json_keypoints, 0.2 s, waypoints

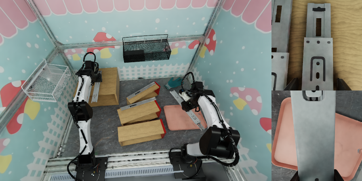R 287 -362 159, 26 0 -97, 30 -95 8, 41. L 590 307 189, 57 2 -82, 3 -100 0, 54. Camera -104 2 863, 63 -2 -77, -6 -100 -3
{"right": {"points": [256.1, -361.4, 274.8, 277.4, -332.4, 156.3, 296.0, -390.7, 161.3]}, "left": {"points": [521.3, 305.1, 287.4, 591.2, 270.2, 189.1, 589.3, 344.3, 189.3]}}

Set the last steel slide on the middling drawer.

{"right": {"points": [239.0, -296.7, 306.3, 264.7, -276.4, 190.4, 274.7, -293.7, 191.3]}, "left": {"points": [521.2, 305.1, 287.2, 591.1, 270.0, 188.8, 589.2, 344.4, 189.1]}}
